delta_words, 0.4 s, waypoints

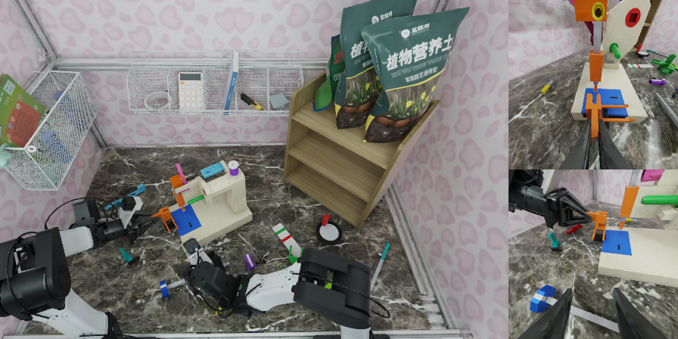R -184 794 331, -62 44 65, 74 7 66, 56. L -317 783 462, 81 30 51, 54 -2 -84, 8. Camera 879, -1 77 64, 100 1 0

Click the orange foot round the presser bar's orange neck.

R right 0 tipaway 0 L right 14 up 2 away 11 tipaway 4 cw 2 tipright 2 close 8
